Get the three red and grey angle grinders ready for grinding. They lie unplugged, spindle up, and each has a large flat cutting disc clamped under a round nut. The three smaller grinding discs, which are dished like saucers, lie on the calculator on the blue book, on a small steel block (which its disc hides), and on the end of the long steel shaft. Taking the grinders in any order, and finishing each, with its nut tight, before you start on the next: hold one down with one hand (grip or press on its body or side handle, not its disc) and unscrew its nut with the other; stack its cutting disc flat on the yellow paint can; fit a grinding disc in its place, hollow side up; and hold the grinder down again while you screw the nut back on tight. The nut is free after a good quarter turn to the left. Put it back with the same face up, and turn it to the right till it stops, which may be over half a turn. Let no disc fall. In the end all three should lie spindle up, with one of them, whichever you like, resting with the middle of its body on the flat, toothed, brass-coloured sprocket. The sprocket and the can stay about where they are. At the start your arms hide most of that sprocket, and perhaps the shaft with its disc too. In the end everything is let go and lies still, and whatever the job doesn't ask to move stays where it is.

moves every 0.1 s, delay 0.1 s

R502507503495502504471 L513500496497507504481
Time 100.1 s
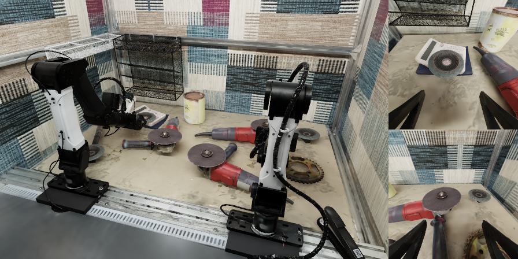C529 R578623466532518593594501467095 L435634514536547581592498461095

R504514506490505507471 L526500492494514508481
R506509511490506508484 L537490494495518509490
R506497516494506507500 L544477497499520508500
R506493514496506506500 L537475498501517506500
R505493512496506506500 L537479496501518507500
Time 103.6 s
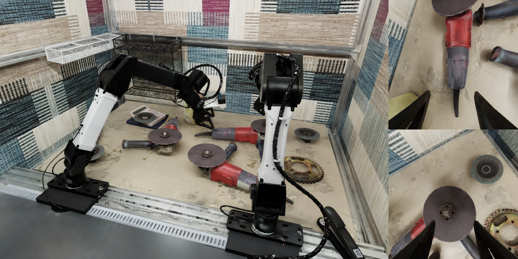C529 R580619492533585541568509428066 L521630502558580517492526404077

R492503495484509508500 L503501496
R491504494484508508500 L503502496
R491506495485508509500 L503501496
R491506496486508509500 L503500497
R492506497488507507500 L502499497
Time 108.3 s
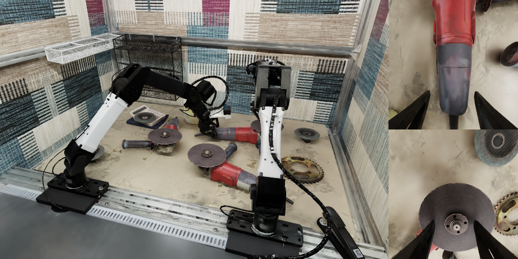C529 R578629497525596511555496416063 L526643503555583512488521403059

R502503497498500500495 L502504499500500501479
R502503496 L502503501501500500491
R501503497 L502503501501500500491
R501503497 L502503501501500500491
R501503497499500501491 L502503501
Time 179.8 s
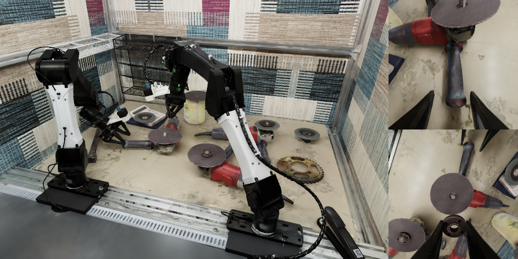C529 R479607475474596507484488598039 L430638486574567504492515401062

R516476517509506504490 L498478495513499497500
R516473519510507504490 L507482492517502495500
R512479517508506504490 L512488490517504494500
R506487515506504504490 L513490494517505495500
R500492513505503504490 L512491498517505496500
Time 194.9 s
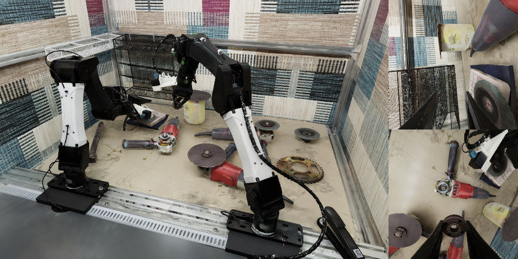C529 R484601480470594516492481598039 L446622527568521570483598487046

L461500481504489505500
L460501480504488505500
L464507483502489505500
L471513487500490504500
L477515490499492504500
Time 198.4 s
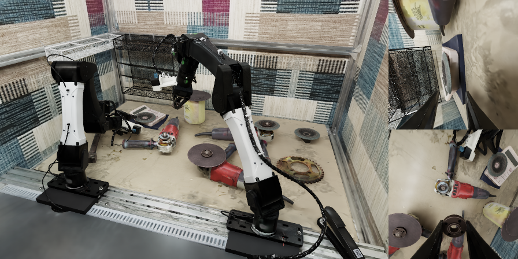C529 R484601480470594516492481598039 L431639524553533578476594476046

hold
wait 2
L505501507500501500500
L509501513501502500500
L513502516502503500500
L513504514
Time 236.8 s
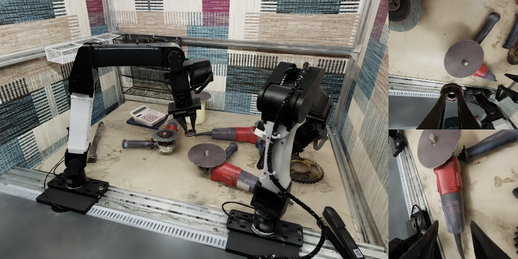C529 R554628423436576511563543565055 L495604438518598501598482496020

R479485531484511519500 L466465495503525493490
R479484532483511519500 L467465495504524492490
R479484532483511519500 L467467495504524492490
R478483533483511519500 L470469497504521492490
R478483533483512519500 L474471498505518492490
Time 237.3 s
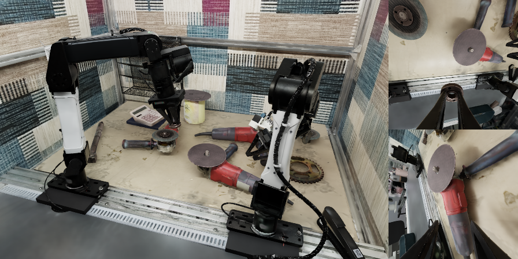C529 R546626434422563502556568547055 L483596436523597499592478468020

R478484532484511518500 L482476499505514493490
R481486528485510516500 L488480500505510494490
R484487524488508513500 L493483501504507494490
R487489521490507511500 L495485502503504495490
R489491518492505509500 L496485502502502495490
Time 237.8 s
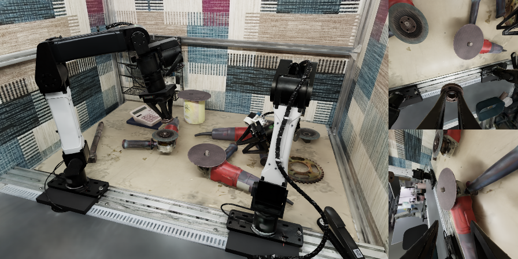C529 R540624443413549499547584528055 L479592436525597499587477457020

R490493516494504507500 L496486502502501495490
R492494514495503506500 L497485502502501494490
R494494511497503505500 L497485502502501494490
R495497510498502504500 L497485502502500494490
R495499509498501503500 L497487502502500495490
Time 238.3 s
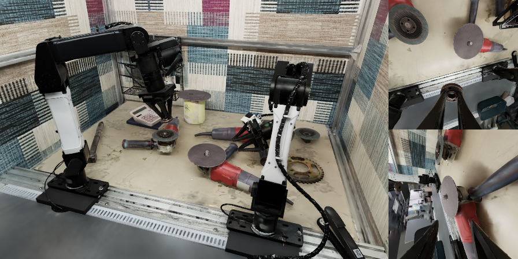C529 R537624446411545497543588521055 L478591436527596499586476455020

R495501509 L499491502501500496490
R497499508 L501495502
R498498507 L502498501
R499497507 L502498500
R499497507 L503498500
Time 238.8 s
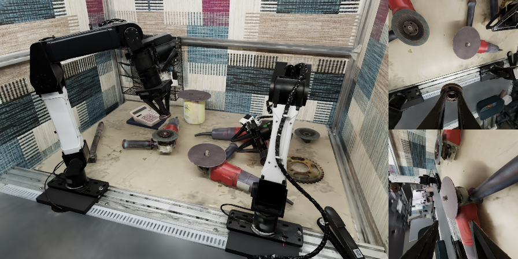C529 R536625447410544495542589519055 L477589436529596500586474455020

R499497507 L503499500
R499497507 L502499500
R500497506
R500498505
R500499502
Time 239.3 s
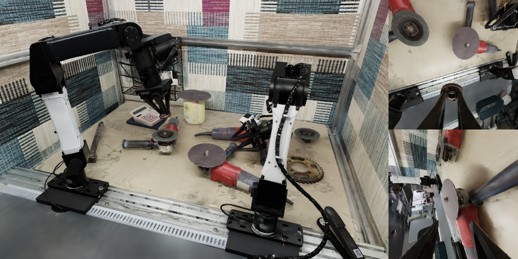C529 R536624448410543497542589519055 L478589436530595500585473455020

hold
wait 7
R497508500498498500500
R494514501497497500500
R492518501496496501500
R494515501497497500500
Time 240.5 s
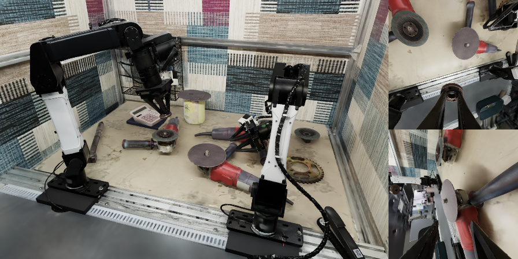C529 R534627449409542494540590518055 L478589436530595500585473455020

R496511501498498500500
R496508501498498500500
R496508500497498500500
R495509500496498501500
R497506500
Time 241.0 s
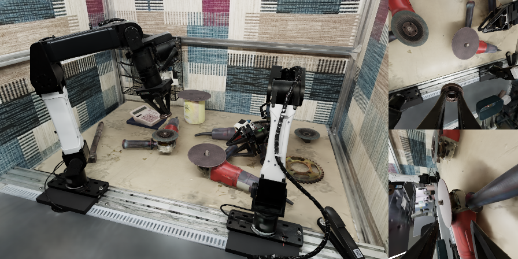C529 R532631448409540490538591517055 L478589436530595500585473455020

R498501499497500500500
R499496497497501501500
R499495497497501501500
R500496498
R500496497
R500496497
R500496497
R500496497
R500496498
R500497498
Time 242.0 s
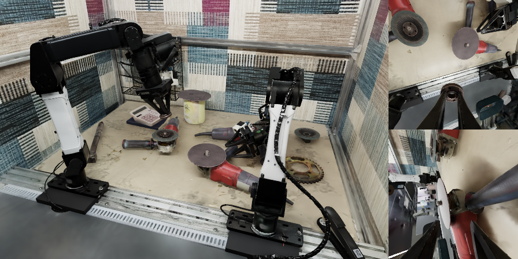C529 R531631448409539488538592515055 L478589436530595500585473455020

R500497499
hold
hold
R493499498501498500500
R485499496501495500500
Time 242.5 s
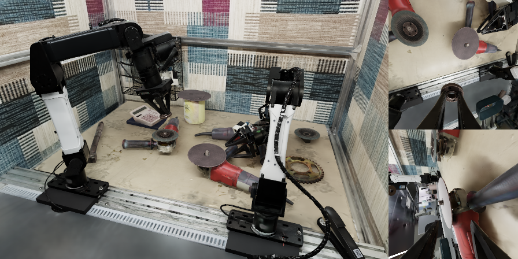C529 R531631448409539488537592513055 L478589436530595500585473455020

R480499494501493500500
R478499493501491500500
R485505496500494500478
R493510501498497500478
R498507501499499500467
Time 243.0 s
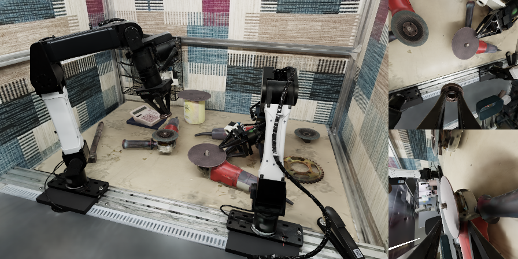C529 R525631446410538480535592515034 L478589436530595500585473455020

R499504499500499500478
R498491497503499499476
R497481494504499499488
R498474493507499498494
R498476491510498496500
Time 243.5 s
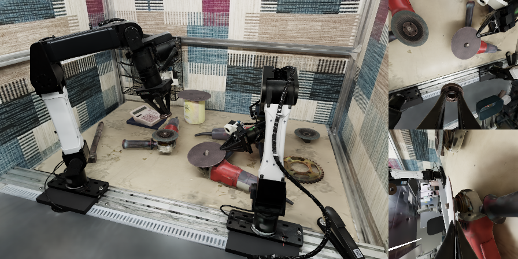C529 R524625445409536482534593515002 L478589436530595500585473455020

R500488493510497495500
R501494494507497496500
R501493495507498496500
R501489495508498496499
R503479498510500495499
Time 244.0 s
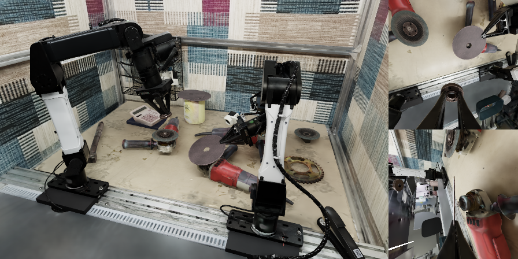C529 R524619444410540485536590523002 L478589436530595500585473455020

R505471503512503494499
R501474504508505494499
R496478505504507495499
R491481506502508496499
R487483508502509497499
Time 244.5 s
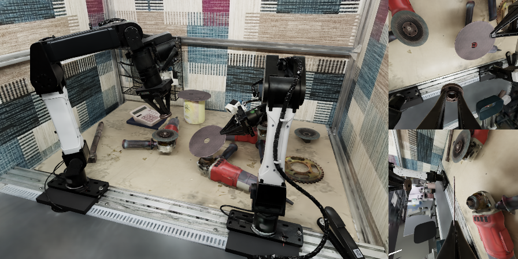C529 R523609444412546494543586527002 L478589436530595500585473455020

R485483509502509498499
R485483511503510499499
R487483517504511500499
R488484520505511501499
R490484525506511501499
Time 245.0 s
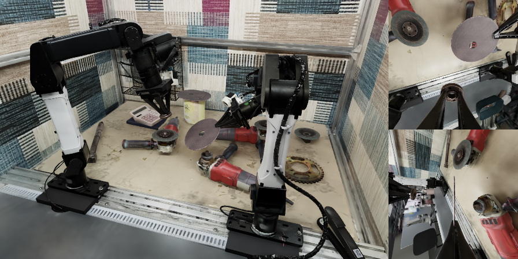C529 R518603445414550503550584523002 L478589436530595500585473455020

R491485528507511502499
R493486533509512501499
R494487537510512501499
R496487541511513500499
R497487545512513499499
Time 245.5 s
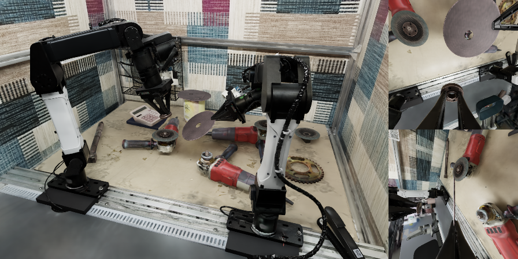C529 R516600453415550515552584516002 L478589436530595500585473455020

R499490549513514498499
R500490552513515497499
R501490555513516498499
R500490557513517498499
R500491560513518499499
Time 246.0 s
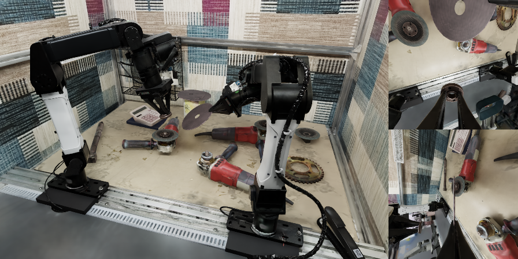C529 R515598466419550530555583510002 L478589436530595500585473455020

R500492562512519500499
R500486565513522501499
R500479566515523501499
R498471567517526502499
R498465568519527503499
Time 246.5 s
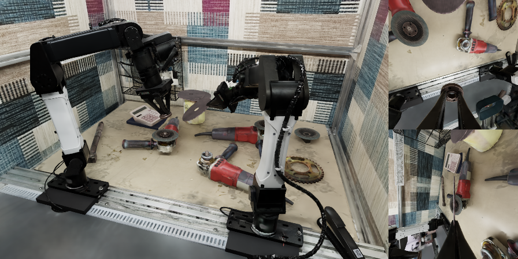C529 R513600481427550547556583498002 L478589436530595500585473455020

R496460567520529505499
R495456566521530506499
R495455562521531507499
R495453559522531508499
R497452556523531509499
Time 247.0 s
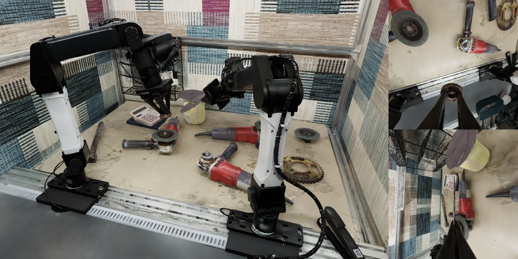C529 R508600495443549566553583484002 L478589436530595500585473455020

R499451554523531509499
R501450551524531510499
R501448549525531511499
R503448547526532512499
R503448546527532513499
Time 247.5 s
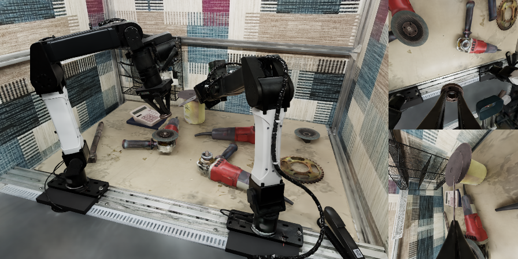C529 R504602506463544582544586474002 L478589436530595500585473455020

R504449544527532514499
R505450542527532515499
R506451541528532516499
R506453539528532516499
R506456537527533517499
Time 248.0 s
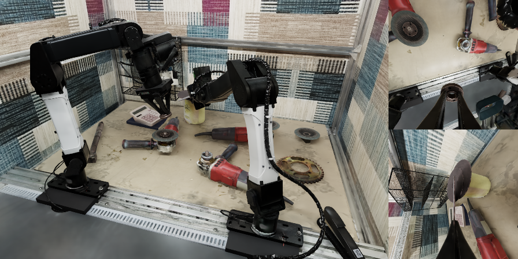C529 R501605517486534593531591471002 L478589436530595500585473455020

R505459534527533518499
R504463532526532518499
R504468529526532518499
R501472527525531518499
R499474524525528518499
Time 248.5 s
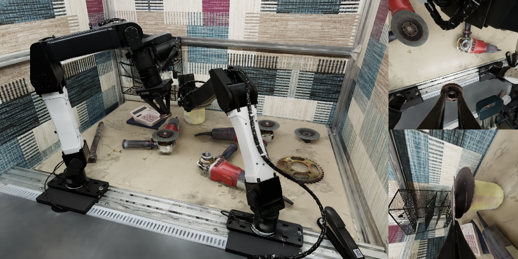C529 R497609528512523597515596475002 L478589436530595500585473455020

R502471516522523516499
R502472511520519514499
R503473508518516512499
R501475508517514511499
R500477506516512510499
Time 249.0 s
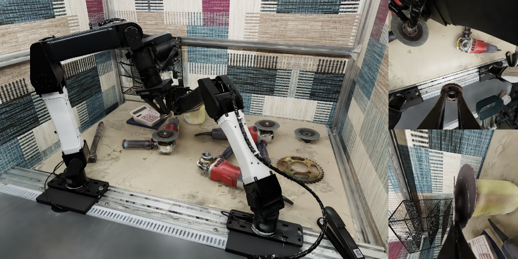C529 R494611534525516595504598482002 L478589436530595500585473455020

R499470504517511511499
R499462503518510511499
R500461500517508510499
R501463496515506509499
R503468496514506509499
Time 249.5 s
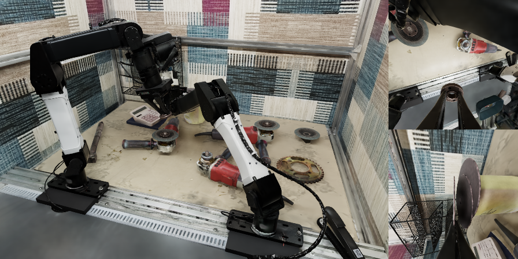C529 R492610535528513595500599486002 L478589436530595500585473455020

R505469497513506508499
R505469497513506508499
R505469497513506508499
R505469497513506508499
R505469497513506507499
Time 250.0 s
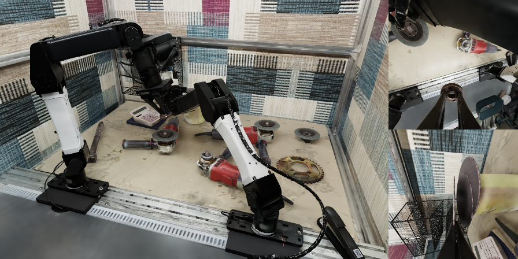C529 R492610535528513595499599487002 L478589436530595500585473455020

R504470497513505507499
R503472498512504506499
R503476499510502505499
R502481500507501504499
R501485500505500503499
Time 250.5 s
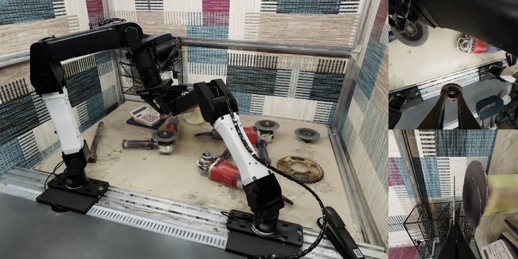C529 R493605534532506594494600496002 L478589436530595500585473455020

R501489500503500501499
R500492500
R500494500
R500495500
R500496500
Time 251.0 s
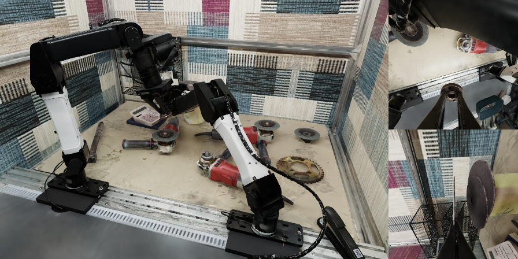C529 R493603534533504594493600498002 L478589436530595500585473455020

R500496500
R500497500
R500498500
hold
R499502501
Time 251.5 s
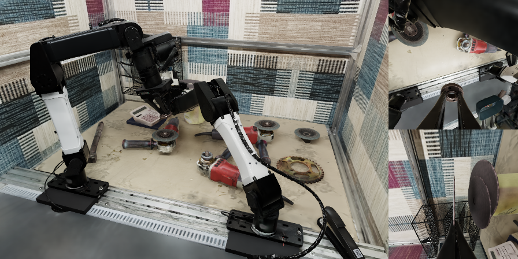C529 R493602534533503594493600499002 L478589436530595500585473455020

R499502501
R499502501
R499502501
R499502501
R499502501
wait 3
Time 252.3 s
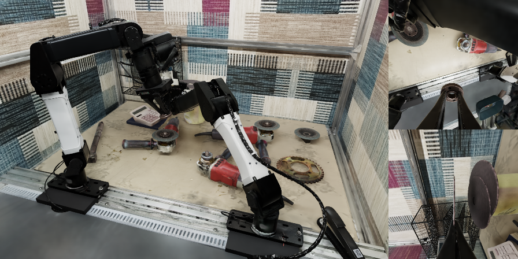C529 R493602534533504594493600498002 L478589436530595500585473455020

hold
R500502500
R500502500
R500502500
R500514499497500499499
R501526499495500497499
R501534498493500496499
R501542497492499495499
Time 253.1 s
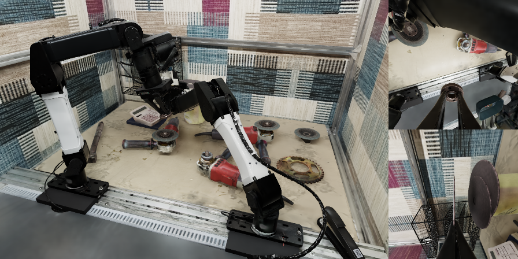C529 R493602534533504594493600498002 L478589436530595500585473455020

R501545497492499495499
R501545498492500495499
R500537499494500496499
R500534500494500497499
R500534500494500497499
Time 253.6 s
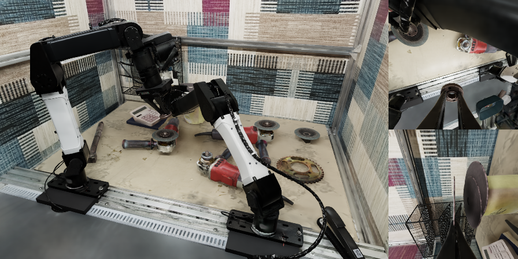C529 R493606534532506595495600495002 L478589436530595500585473455020

R500534500494500497499
R500533500495500497499
R500533500495500497499
R500530499495500497499
R501521499497500498499
R502507499499501499524
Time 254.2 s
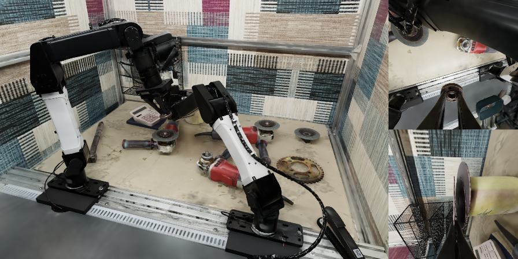C529 R493614533532510594498600490002 L478589436530595500585473455020

R502499499500501500524
R502499499500501500540
R502500499500501500540
R502500499500501500540
R502500499500501500529
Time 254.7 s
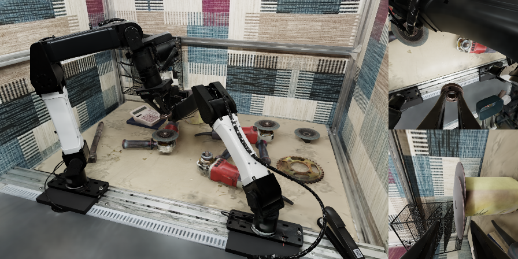C529 R493614533532510594498599490069 L478589436530595500585473455020

R502500499500501500515
R501499499500501500505
R501482492502500501500
R500465484503499502500
R493464471501496501500
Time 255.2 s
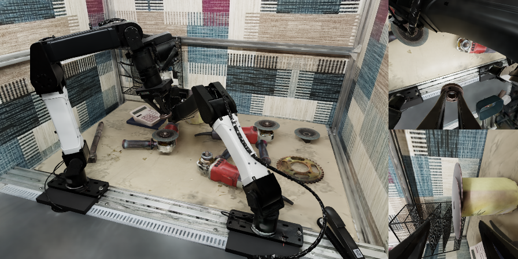C529 R494617532532512594500599487083 L478589436530595500585473455020

R486456462502493502500
R500457470503494504463
R518467482503496505463
R523476495504498505479
R534482499503500504500
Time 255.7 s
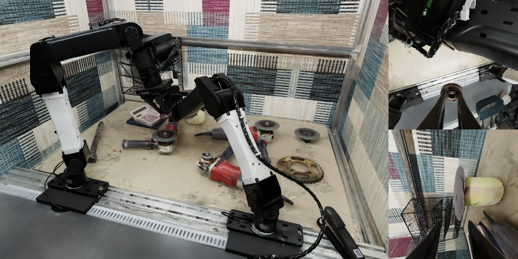C529 R495611521527514595501599485047 L478589436530595500585473455020

R538481499503500504500
R539478495503499504500
R541471495504499505500
R541469494505499506500
R539471494505499506500
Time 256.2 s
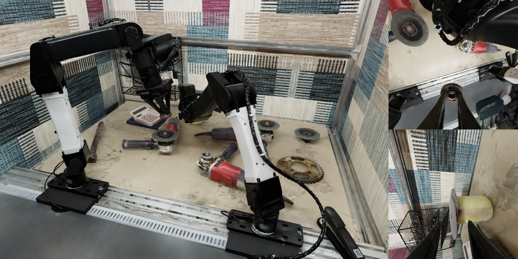C529 R512612519530518594500598481046 L478589436530595500585473455020

R538475493505499505500
R538478492504498504500
R537480491504498504500
R538479491504499503500
R538477491504499503500
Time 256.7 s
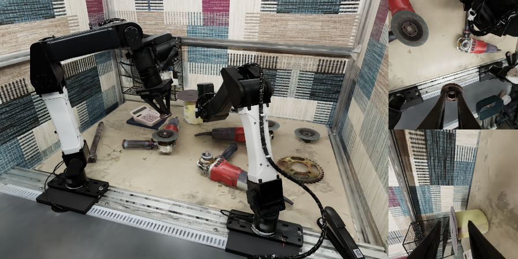C529 R530612515532520592498598479046 L478589436530595500585473455020

R536478491504499503500
R537480490504499502500
R537481490504499502500
R536483489504498501500
R537481489504498501500
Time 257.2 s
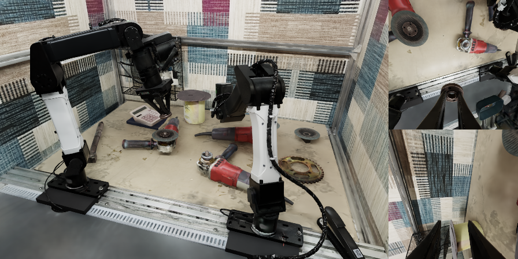C529 R548612510535523591495597477046 L478589436530595500585473455020

R537480488504498500500
R535478489504498500500
R535477488505498500500
R535477487505498500500
R534478487505498500500
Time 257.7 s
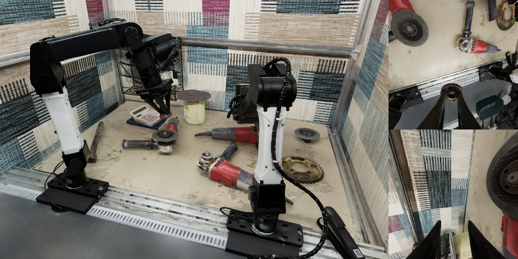C529 R565612504538525589493597476046 L478589436530595500585473455020

R534477486505499499500
R534476486506498499500
R533476486506498498500
R534476486506498498500
R534477486506498498500
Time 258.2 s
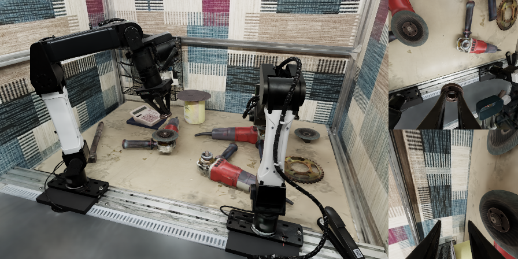C529 R582611497542525587491597476046 L478589436530595500585473455020

R533477486507498498500
R533484486506499497500
R532491488505499497500
R531497489504499497500
R520495494504498497500
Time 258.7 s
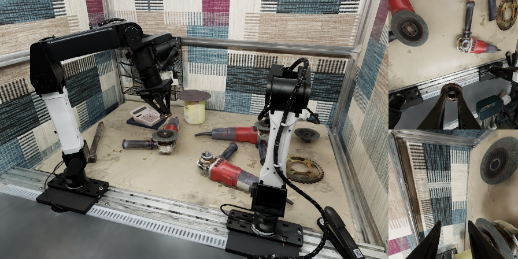C529 R598611490546525586490597478046 L478589436530595500585473455020

R515505497502498498500
R513514497500498500500
R516522495499498500500
R521525492499500500500
R519526492498500500500
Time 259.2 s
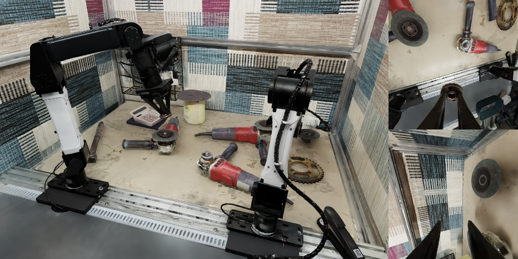C529 R606620486547529583487596474046 L478589436530595500585473455020

R514523494499499500500
R511518495499499500500
R509514497500498500500
R507510498501498500500
R505507499501498499500
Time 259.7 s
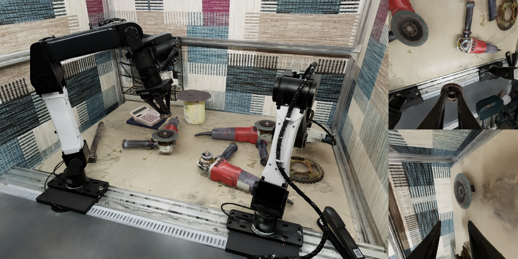C529 R611631482547535581483593469046 L478589436530595500585473455020

R503505499500499499500
R502503500
R502502500501499499500
R503504499
R503503499500499499500
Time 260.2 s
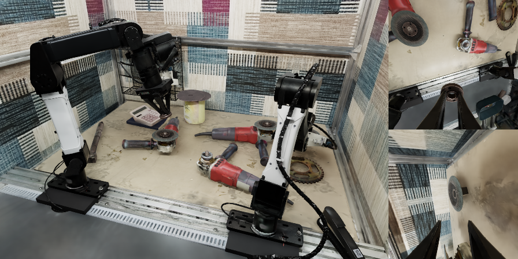C529 R611635481547538580481593467046 L478589436530595500585473455020

R504500501
R505497505500500498500
R504496505
R504496505
R504495505
